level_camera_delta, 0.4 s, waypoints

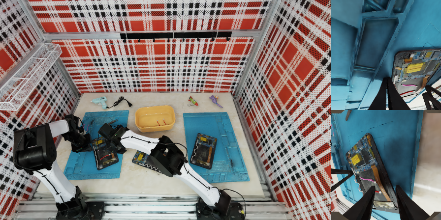R -301 846 434, -40 89 21, 91 40 2, 43. L -439 857 441, 20 98 3, 88 -19 43, 0. Camera 873, -1 76 65, 100 2 0

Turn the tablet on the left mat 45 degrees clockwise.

R499499501500500500501 L499505502499500501500
